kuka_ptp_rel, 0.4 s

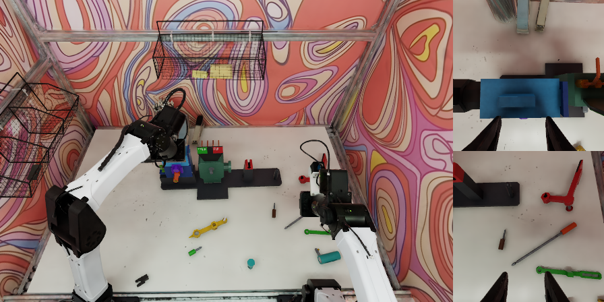R joints -1 53 51 -50 0 -1, 256 -309 183, 61 0 -79, -1 -100 -1, 38. L joints -29 109 109 -62 -14 -26, 423 120 205, 49 0 -87, 1 -100 1, 47. Camera -129 -56 880, 64 0 -77, -1 -100 0

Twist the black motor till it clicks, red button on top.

R: GRIP(38.2)
L: PTP_REL {A1 -0.01, A2 -0.19, A3 -0.53, A4 0.34, A5 -0.09, A6 -0.22}
L: GRIP(47.6)
